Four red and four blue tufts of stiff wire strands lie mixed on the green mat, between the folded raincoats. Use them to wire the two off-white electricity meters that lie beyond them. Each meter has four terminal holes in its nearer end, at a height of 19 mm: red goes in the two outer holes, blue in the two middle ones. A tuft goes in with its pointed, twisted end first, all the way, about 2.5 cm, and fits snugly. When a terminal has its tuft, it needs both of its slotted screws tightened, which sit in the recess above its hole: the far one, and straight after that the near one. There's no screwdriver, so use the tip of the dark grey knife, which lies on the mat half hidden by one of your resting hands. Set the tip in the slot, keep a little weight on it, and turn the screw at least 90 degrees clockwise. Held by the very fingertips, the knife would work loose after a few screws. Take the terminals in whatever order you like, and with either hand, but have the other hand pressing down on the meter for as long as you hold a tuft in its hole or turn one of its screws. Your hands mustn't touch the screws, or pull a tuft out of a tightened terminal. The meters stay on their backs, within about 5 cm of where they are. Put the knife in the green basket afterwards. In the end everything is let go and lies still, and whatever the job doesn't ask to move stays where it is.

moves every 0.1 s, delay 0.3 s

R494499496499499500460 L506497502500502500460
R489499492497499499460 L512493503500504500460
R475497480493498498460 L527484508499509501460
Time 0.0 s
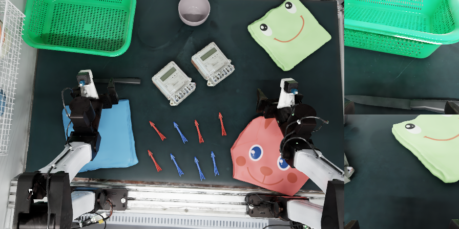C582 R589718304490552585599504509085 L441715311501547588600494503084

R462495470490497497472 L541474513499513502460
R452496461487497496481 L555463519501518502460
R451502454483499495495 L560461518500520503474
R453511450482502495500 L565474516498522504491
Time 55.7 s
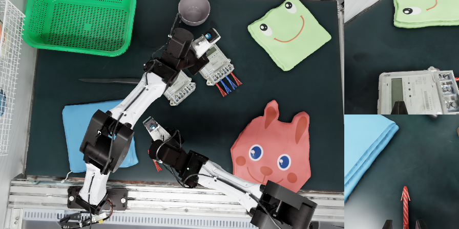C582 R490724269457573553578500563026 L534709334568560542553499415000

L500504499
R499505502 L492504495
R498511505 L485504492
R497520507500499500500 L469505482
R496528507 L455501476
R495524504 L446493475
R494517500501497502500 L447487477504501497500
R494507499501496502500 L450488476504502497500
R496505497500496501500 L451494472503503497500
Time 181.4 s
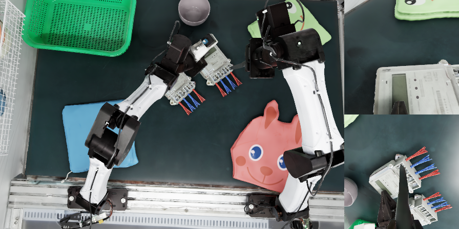C582 R559685315488597520500520402018 L534719336569557544553501415000

R501474492507493498490 L498510495497500502500
R500475493507487497490 L498510495497501502500
R500477495509470492490 L498510495497501502500
R501481497510455488490 L498510495497500502500
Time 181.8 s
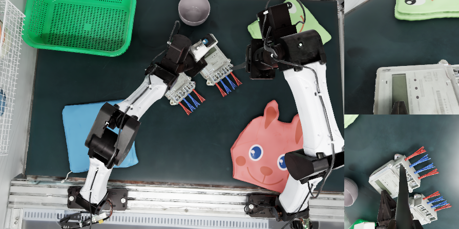C582 R560684314488597520500520402018 L534719336569557544553501415000

R500482498512439484490 L497510495497500502500
R500482499513428482490 L498510495497500502500
R499482500514421480490 L498510495497500502500
R499482501515417479490 L498510495497500502500
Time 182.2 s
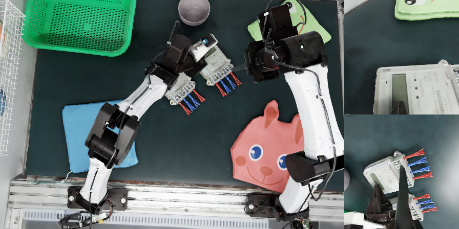C582 R559683312488597519541522412018 L534719336569557544553501415000

R499482502516414479490 L498510495497501502500
R498482504516413479490 L498510495497501502500
R498483504516413479490 L498510495497500502500
R497483505516413479490 L497510496497500502500
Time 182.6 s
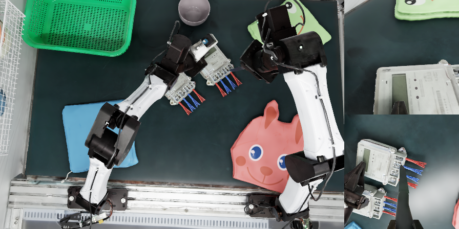C582 R559683312489598518589518458018 L534719336569557544553501415000

R495483506516413479490 L497510496497500502500
R494484506516413479490 L498510495497500502500
R493487507516412479490 L498510495497500502500
R493491506515412479490 L498510495497500502500
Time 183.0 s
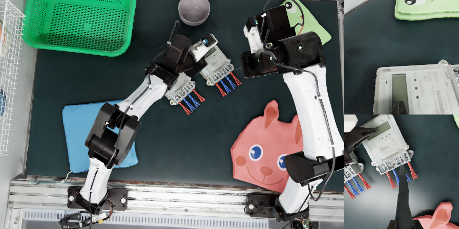C582 R558682312490598518593502538018 L534719336569557544553501415000

R492492507514418480490 L498510495497501502500
R492493508513425482490 L498510495497501502500
R492493508511441486490 L498510495497500502500
R493493507510455490490 L497510496497500502500
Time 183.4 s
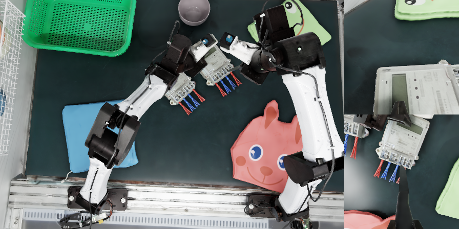C582 R557681312491597521527482595018 L534719336569557544553501415000

R496495507507472494490 L497510495497500502500
R496497507505483496490 L498510495497500502500
R496499507503490498490 L498510495497500502500
R496501507503493499490 L498510495497500502500
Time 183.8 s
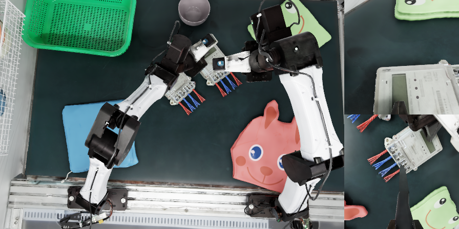C582 R555681313491597522486477596018 L534719336569557544553501415000

R496500507503495499490 L498510495497501502500
R496498506503496500490 L498510495497501502500
R497498505503497500490 L498510495497500502500
R497497505503497500490 L497510495497500502500
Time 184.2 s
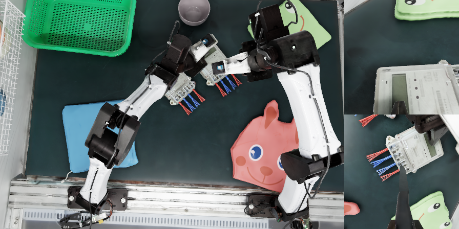C582 R555683313491597521481478596018 L534719336569557544553501415000

R497497505503497500490 L497510496497500502500
R497497504502497500490 L498510495497500502500
R497497504502497500490 L498510495497500502500
R497497504502498500490 L498510495497500502500
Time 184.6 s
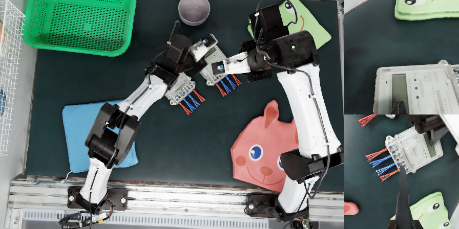C582 R555683314491597521481478596018 L534719336569557544553501415000

R498496503502498500490 L498510495497501502500
R498495502 L498510495497501502500
R499497501 L498510495497500502500
L498510495497500502500
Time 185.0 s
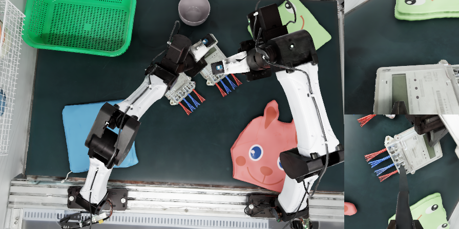C582 R555683314491597522479477595018 L534719336569557544553501415000

L497510495497500502500
L498510495497500502500
L498510495497500502500
R501504500 L498510495497500502500
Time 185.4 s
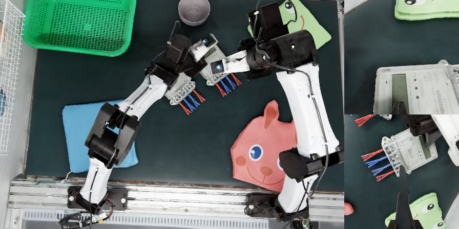C582 R554682315491597523478476594018 L534719336569557544553501415000

R500506500 L498510495497501502500
R501508500498500499490 L498510495497501502500
R500507500 L498510495497500502500
R500505501 L497510495497500502500
R500505501499500500490 L497510496497500502500
R500505501 L498510495497500502500
R500504501 L498510495497500502500
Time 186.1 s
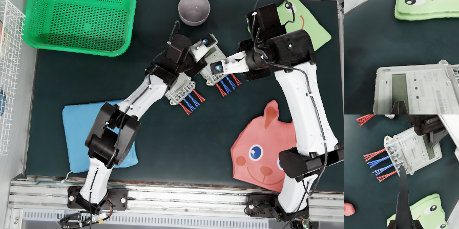C582 R554684315491597522478477595018 L534719336569557544553501415000

R500503501 L498510495497500502500
R500503501 L498510495497501502500
R500503501 L498510495497501502500
R500503501 L498510495497500502500
R500503501 L497510495497500502500
R500503500 L497510496497500502500
R500503500 L498510495497500502500
R500503500 L498510495497500502500
R500503500 L498510495497500502500
R500503500 L498510495497501502500
R500502500 L498510495497501502500
R499504500498509502490 L498510495497500502500
R498505500497517504490 L497510495497500502500
R498506500494538508490 L497510495497500502500
R499506500492555512490 L498510495497500502500
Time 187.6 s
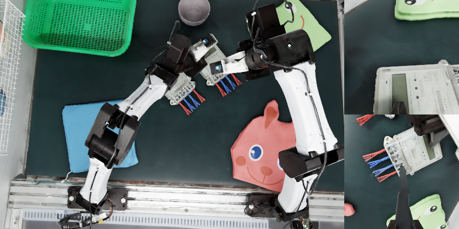C582 R554684315492597521480478595018 L534719336569557544553501415000

R499506500491569515490 L498510495497500502500
R500507500491577517490 L498510495497500502500
R500507501490581517490 L498510495497501502500
R500507501490582518490 L498510495497501502500
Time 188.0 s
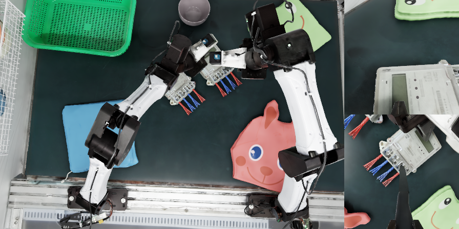C582 R554684315492598520520482596018 L534719336569557544553501415000

R500507501490583518490 L498510495497500502500
R500507501490584518490 L497510495497500502500
R501507501490585518490 L497510495497500502500
R501507501490585518490 L498510495497500502500
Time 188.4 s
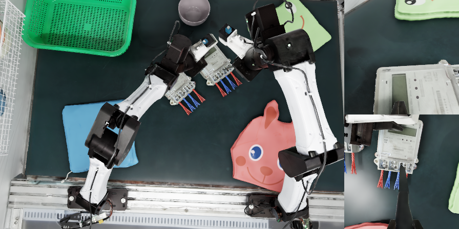C582 R555685314491598519582496557018 L534719336569557544553501415000

R501507501490585517490 L498510495497500502500
R500507501490585517490 L498510495497500502500
R501506501491583517490 L498510495497501502500
R500506501491582516490 L498510495497501502500
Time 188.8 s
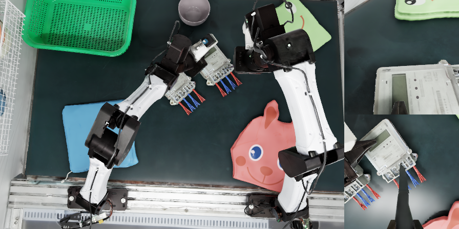C582 R554685314490598518595515472018 L534719336569557544553501415000

R500506501492568513490 L498510495497500502500
R501506501493554510490 L498510495497500502500
R501506501495535506490 L497510495497500502500
R502506501497521502490 L498510495497500502500
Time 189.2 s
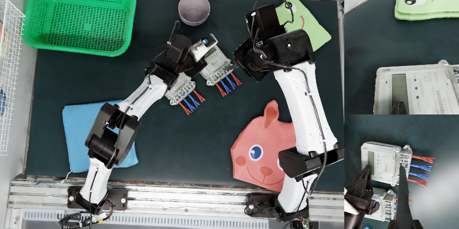C582 R554685314488598518555522420018 L534719336569557544553501415000

R502506501498512500490 L498510495497500502500
R502506500498507499490 L498510495497500502500
R502506500499504499490 L498510495497501502500
R502506500499503498490 L498510495497501502500
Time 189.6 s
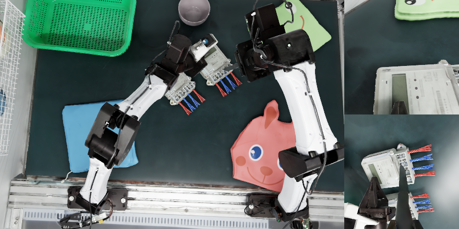C582 R554685314488597519531522407018 L534719336569557544553501415000

R502506500499502498490 L498510495497500502500
R502506500 L498510495497500502500
R502506500 L497510495497500502500
R502506500 L498510495497500502500
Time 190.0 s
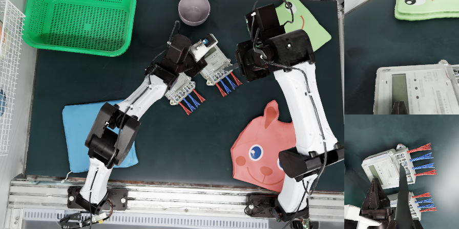C582 R554685314488597519528522407018 L534719336569557544553501415000

R502506500 L498510495497500502500
R502506500 L498510495497500502500
R502506500 L498510495497501502500
R503488494502500499490 L498510495497501502500
R504471487506500500490 L498510495497500502500
R504472487506500500490 L497510495497500502500
R504472489506500501490 L498510495497500502500
R504472490506500501490 L498510495497500502500
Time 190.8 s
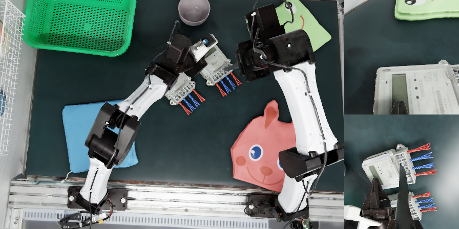C582 R554685314487597519528522406018 L534719336569557544553501415000

R504472490506500501490 L498510495497500502500
R504472491506493499490 L498510495497501502500
R504472491507487497490 L498510495497501502500
R505473491509468492490 L498510495497500502500
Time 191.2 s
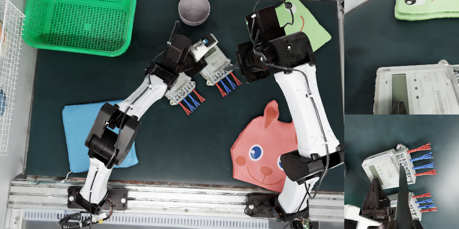C582 R554685313487597520528523407018 L534719336569557544553501415000

R505474493510452488490 L497510495497500502500
R506476495513435484490 L497510495497500502500
R506478498514425482490 L498510495497500502500
R506479500515419481490 L498510495497500502500
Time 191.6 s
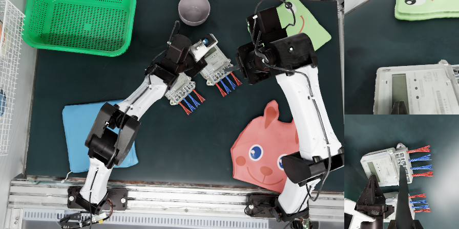C582 R554683312488597519548523415018 L534719336569557544553501415000

R507479500515416480490 L498510495497500502500
R506479501516414479490 L498510495497501502500
R506480502516413479490 L498510495497501502500
R505480503516413480490 L498510495497500502500
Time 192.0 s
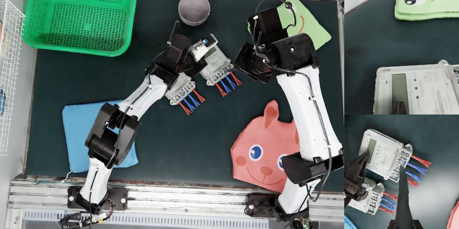C582 R555683311489598517597514481018 L534719336569557544553501415000

R505480504516413480490 L497510495497500502500
R504481504516413480490 L497510495497500502500
R503481504516412480490 L498510495497500502500
R502482504515417482490 L498510495497500502500
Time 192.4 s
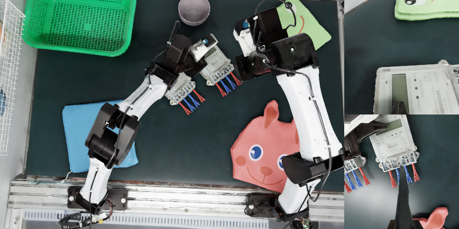C582 R555683311491598518586499552018 L534719336569557544553501415000

R502482504514421483490 L498510495497500502500
R501483504512438487490 L498509495497501502500
R501483504511452491490 L498510495497501502500
R501486505508470495490 L498510495497500502500
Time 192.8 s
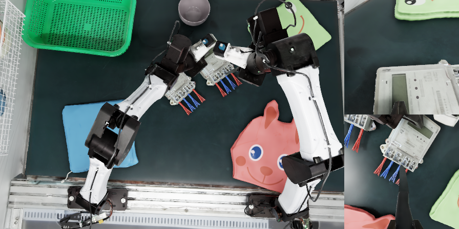C582 R555683311492598519521483596018 L534719336569557544553501415000

R500489506506483498490 L497510495497500502500
R500492506504491499490 L497510495497500502500
R500495507503495500490 L498510495497500502500
R500497506502497500490 L498510495497500502500
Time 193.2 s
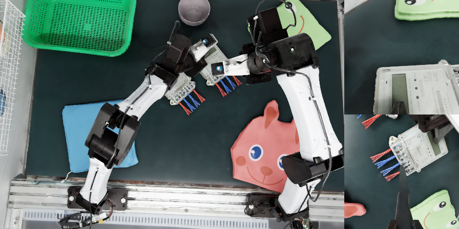C582 R555683312492598520483479596018 L534719336569557544553501415000

R500498505 L498510495497500502500
R500495505502498501490 L498510495497501502500
R500492505503498501490 L498510495497501502500
R500492504503498501490 L498510495497500502500
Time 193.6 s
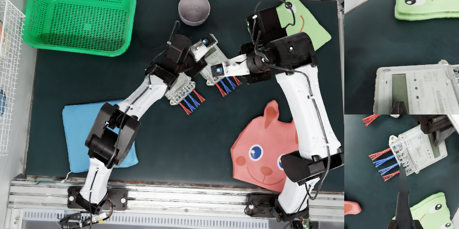C582 R555684312493598519480480596018 L534719336569557544553501415000

R500492504503499501490 L497510495497500502500
R501492504503499502490 L497510495497500502500
R501492504503499502490 L498510495497500502500
R501494502 L498510495497500502500
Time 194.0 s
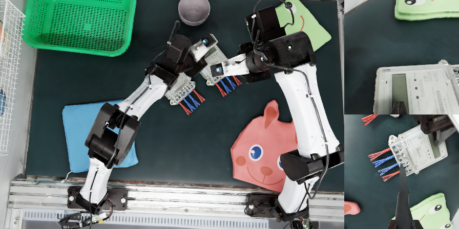C582 R555684313493598520479479596018 L534719336569557544553501415000

R500495501 L498510495497500502500
R499496500 L498510495497501502500
R499496499 L498510495497501502500
R499496500 L498510495497500502500
